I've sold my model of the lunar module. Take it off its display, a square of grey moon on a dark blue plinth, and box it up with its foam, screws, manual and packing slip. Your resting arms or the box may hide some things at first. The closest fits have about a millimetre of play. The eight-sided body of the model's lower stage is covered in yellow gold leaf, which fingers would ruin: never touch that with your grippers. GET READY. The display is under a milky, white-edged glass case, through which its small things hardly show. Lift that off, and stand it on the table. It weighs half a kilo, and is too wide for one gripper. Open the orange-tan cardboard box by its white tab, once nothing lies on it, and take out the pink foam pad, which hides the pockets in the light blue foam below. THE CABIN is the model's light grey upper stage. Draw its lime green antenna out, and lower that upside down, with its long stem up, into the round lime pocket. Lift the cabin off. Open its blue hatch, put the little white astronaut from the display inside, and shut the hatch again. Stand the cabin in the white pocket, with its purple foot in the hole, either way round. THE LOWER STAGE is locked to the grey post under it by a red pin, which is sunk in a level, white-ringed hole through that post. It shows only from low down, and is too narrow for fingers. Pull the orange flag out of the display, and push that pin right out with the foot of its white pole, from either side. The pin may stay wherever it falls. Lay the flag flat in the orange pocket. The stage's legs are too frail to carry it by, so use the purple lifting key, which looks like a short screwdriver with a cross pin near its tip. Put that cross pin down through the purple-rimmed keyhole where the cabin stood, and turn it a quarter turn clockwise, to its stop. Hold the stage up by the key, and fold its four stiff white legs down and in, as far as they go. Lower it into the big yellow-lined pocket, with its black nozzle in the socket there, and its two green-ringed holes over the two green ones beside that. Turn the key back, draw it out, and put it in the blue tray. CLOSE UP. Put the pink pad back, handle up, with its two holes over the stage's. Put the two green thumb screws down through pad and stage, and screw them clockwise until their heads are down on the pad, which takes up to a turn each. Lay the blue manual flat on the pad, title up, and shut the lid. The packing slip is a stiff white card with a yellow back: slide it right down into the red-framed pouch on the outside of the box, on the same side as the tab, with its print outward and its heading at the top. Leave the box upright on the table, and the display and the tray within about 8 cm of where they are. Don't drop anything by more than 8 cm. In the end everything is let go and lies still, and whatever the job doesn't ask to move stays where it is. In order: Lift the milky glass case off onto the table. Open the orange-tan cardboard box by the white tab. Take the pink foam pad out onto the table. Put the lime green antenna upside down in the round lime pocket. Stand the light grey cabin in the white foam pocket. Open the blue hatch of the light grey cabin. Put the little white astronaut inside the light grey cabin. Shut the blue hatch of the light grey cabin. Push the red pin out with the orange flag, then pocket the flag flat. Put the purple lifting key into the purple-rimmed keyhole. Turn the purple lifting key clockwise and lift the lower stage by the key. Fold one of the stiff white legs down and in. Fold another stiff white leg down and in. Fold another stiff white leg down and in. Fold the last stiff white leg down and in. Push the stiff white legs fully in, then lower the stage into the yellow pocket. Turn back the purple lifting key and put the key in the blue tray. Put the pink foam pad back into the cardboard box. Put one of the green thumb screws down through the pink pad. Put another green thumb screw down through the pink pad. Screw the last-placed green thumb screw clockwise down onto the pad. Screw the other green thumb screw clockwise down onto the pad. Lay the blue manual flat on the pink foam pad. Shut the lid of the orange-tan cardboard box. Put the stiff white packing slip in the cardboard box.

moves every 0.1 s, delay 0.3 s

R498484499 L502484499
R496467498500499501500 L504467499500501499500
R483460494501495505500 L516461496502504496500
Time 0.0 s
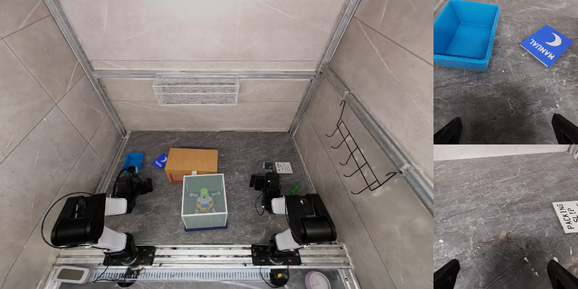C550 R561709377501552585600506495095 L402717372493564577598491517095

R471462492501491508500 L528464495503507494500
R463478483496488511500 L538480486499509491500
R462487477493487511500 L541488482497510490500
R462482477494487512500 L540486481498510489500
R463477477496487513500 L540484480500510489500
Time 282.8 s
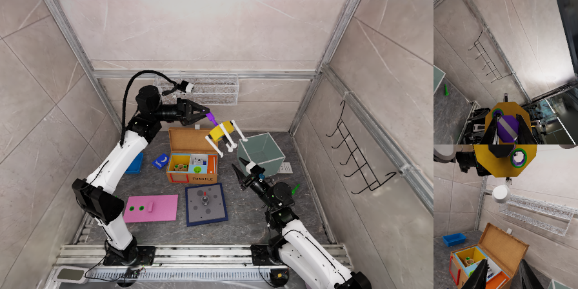C550 R519638350434475571575478563035 L495597374600497500497412452018

R499481486509496501500 L500499497
R499484489507497501500 L500499498
R499488493505498500500 L500499498
R500493497 L500499498
R500495499 L500499498
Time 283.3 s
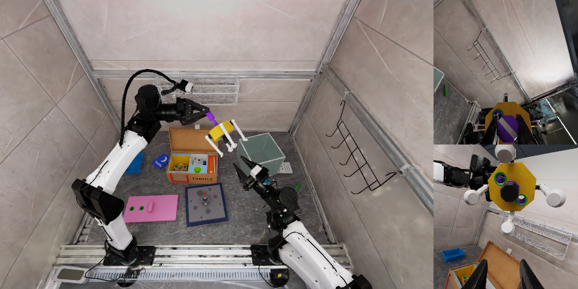C550 R519630344432463563573472563035 L495596374600497499497413452018

L500499499
R500502502
R500502502
R500502502 L500499499
R500503502 L500499499
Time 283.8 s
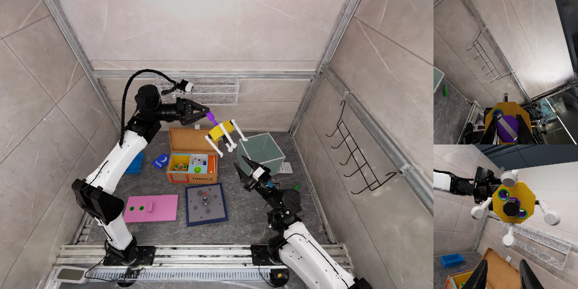C550 R520626342431459559572469563035 L495596374600497499497413452018

R500502502
R500502502
R500502502
R500502502
R500502501
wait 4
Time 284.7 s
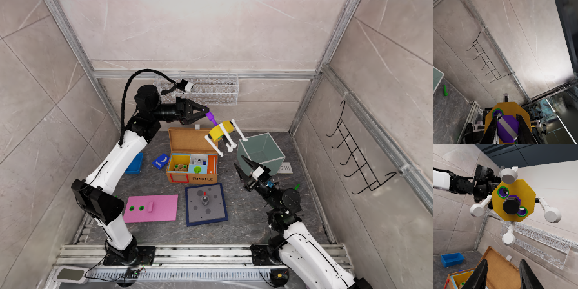C550 R520627342431460560572470563035 L495596373600497499497413451018

hold
R495498507499502500500
R489496514498504499500
R486493519498504499500
R486493520499504499500
R489492518500503500500
R490489515
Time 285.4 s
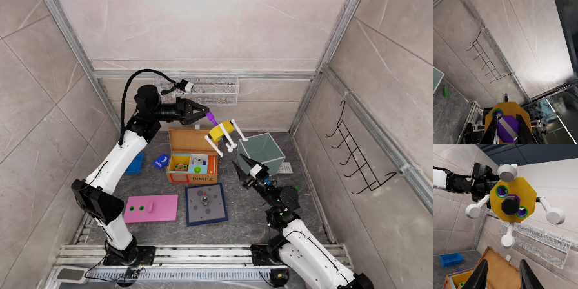C550 R517626345431461561572470562035 L495596373600497499497413451018

R492487511
R493484507504501502500
R496486501504500502500
R498489499504500502500
R500492497503500502495
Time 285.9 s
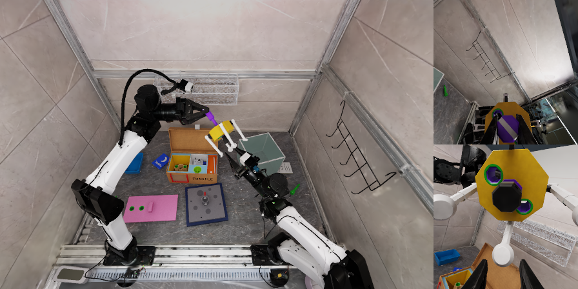C550 R512626354432466565573471561035 L495596373600497499497413451018

R500493497503500502495
R499493497503499502495
R499493497503499501495
R499495497502499501495
R499496497501499501495
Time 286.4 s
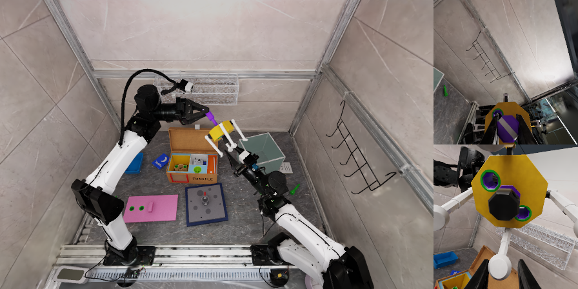C550 R511624355433465565574471560031 L495596373600497499497413451018

R499498498501499500495
R500498499501500500495
R500499499500500500495
R500499500500500500495
R500500500500500500495
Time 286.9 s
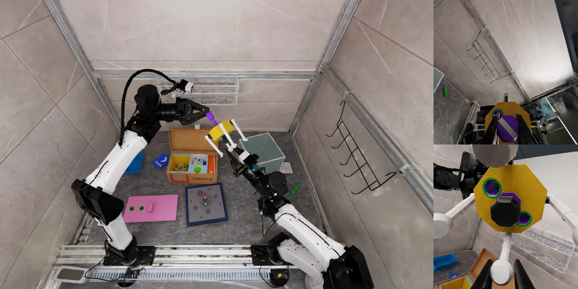C550 R511623354433463564574470560022 L495596373600497499497413451018

R500500500500500500495
R500500500500500500495
R500500500500500500508
hold
hold
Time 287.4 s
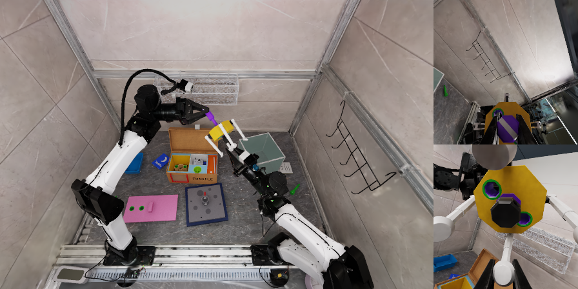C550 R511623354433463564574470560019 L495596373600497499497413451018

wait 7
R500493495498498502500
R500487491497497504500
R500480487495496507500
R500475484495495509500
R501471483493496507500 L500503502
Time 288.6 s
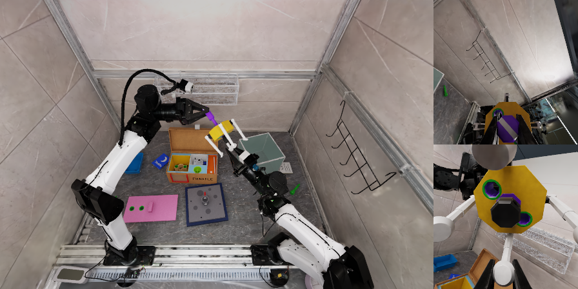C550 R511622354433463564574471561019 L495595373600497499497413451018

R502467481492498504500 L501505503
R502470483487500498500 L502507504
R503473485484502492500 L502507504
R504476488490502494500 L503508504
R505478489497501498500 L504512506
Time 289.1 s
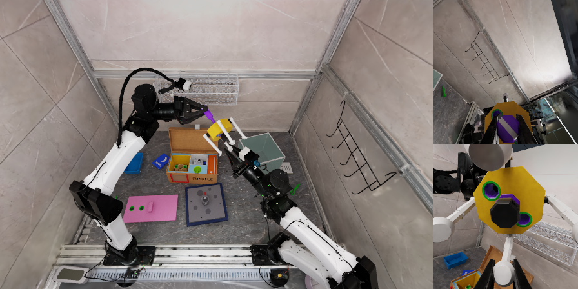C550 R510619351432472568573480565019 L494593372600496499496413451018

R505480491503500503500 L505514508
R505479491505499504500 L505514509
R504478491506499505500 L504513509
R504476491507499505500 L504512509
R504474491508499506500 L503509508
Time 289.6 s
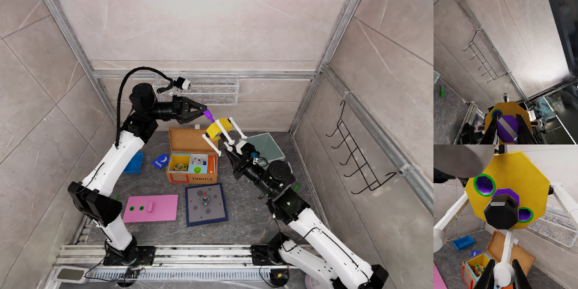C550 R510618349432491573573484566019 L493592371600495498495413451018

R503472491508498506500 L502508507
R503473491508498506500 L501507507
R502473492508498506500 L501507507
R502473492508498506500 L501507507
R502474492508498506500 L501507506
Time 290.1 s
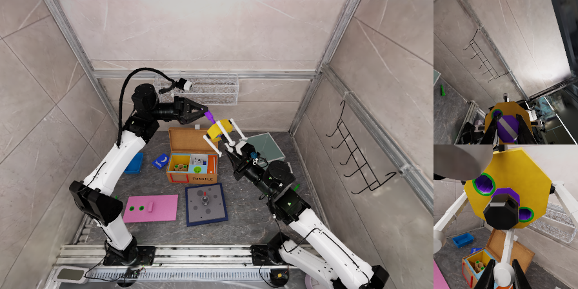C550 R510620349433493574574484566019 L494593371600496498495413451018

R502474492508498506500 L501508507
R502475493508498506500 L502508507
R501476493507498505500 L502509507
R501478494507498505500 L502510507
R501480495507499505500 L501512508498498502490
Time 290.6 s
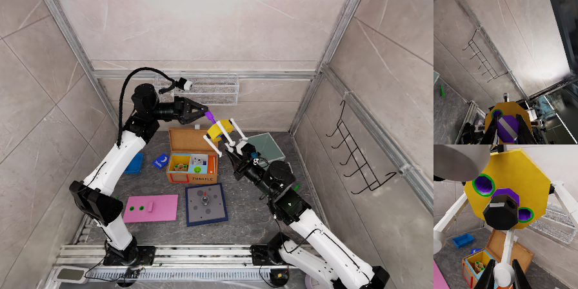C550 R511619349433493574574484566019 L494593371600495497494414450018

R501482496506499505500 L502514510497498502490
R501484497506500504500 L502515511497498502490
R501484498506500504500 L502515511497498502490
R501485498505500504500 L502516511497498502490
R501486498505500504500 L502516511497498502490
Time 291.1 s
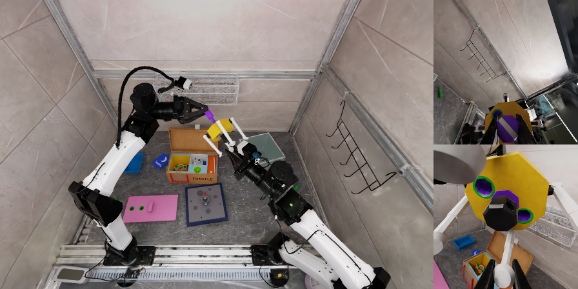C550 R511617348432491573573484567019 L494591370600494497493414449018

R501487499505500504500 L502516512497498503490
R501488499505500504500 L502517512497498503490
R501488499505500504500 L502517512497498503490
R501488500505500504500 L502516512497498503490
R502488500505501504500 L502516512497498502490
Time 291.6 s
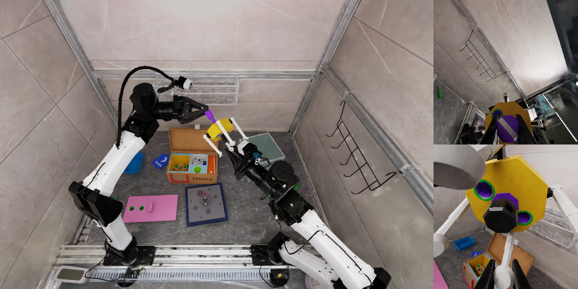C550 R511616348431490572573483567019 L494591370600494496493414449018

R501498504505501504500 L502516512497497502490
R501508509505501504500 L502516512497497502490
R500519514504501503500 L502516512497497503490
R499528517503501503500 L502517512497498503490
R498536521 L501515511496498503490
R498543524 L501514510496498502490
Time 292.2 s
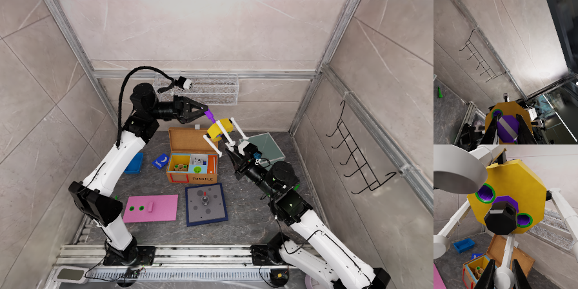C550 R511616348431487571572483567019 L495591370600494496493414449018

R497545524496502498514 L500511508496498502490
R496548523494502497505 L500509506496499502490
R497558523489503494505 L500504503496499501490
R494583531479504489500 L497490496
R497598531472505485500 L494480489502500497490
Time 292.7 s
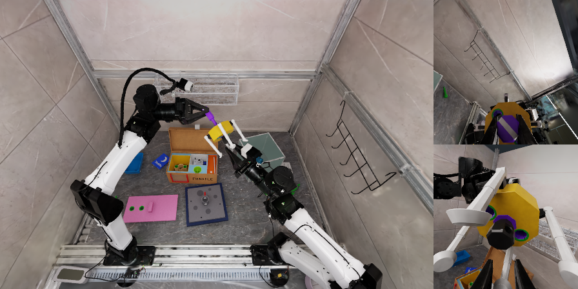C550 R511613348431469566573479566026 L495596373600497498496414449018

R500603527470506484500 L494478488503501496490
R504603523473506485500 L494479488503501497490
R504604524477507485500 L495480489504501497490
R502607531482507486500 L496485491503501498490
R502604533486507487500 L497490495503501498490
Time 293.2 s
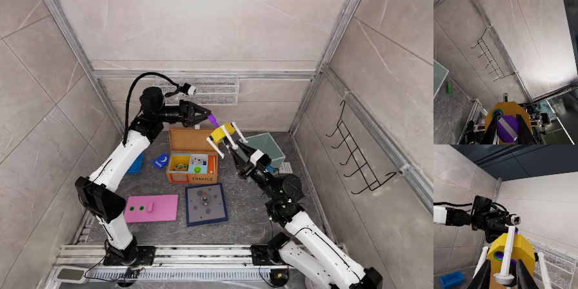C550 R515606342433454558572475564028 L496600375600499499499411454018

R500596533485507487500 L499495498
R500581528484506488500 L500499500
R499567525480506488500
R497565527475506487500
R493572536470506486500
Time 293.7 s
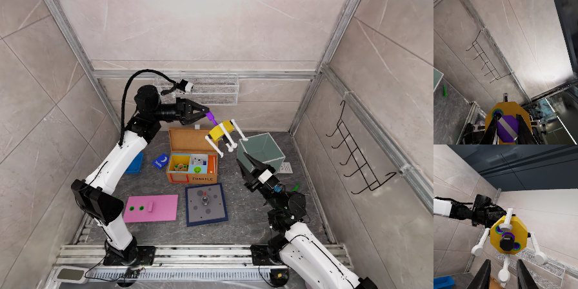C550 R520613335435443551574467558028 L495596373600496499496413451018

R488580549466507485500
R483588561462507483500
R482590563462507483500
R483588561463507484500
R483586559464507485500
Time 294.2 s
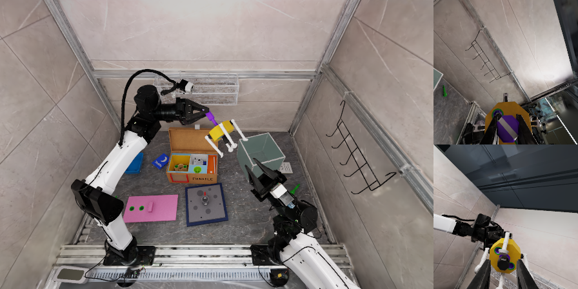C550 R525606325437434542576462554028 L495595373600496499496413451018

R485583556465507485500
R488575547469506487500
R491560534475504489500
R492545523480502491500
R493533516485500493500
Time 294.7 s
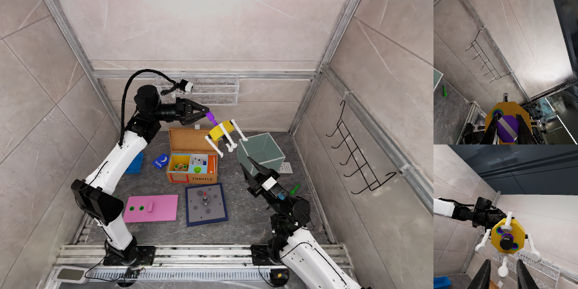C550 R522615334435445552575465556028 L495595373600496499496413451018

R494526512488500494500
R495521509490499495500
R495518507492499496500
R496513505494499497500
R497508502496499498500
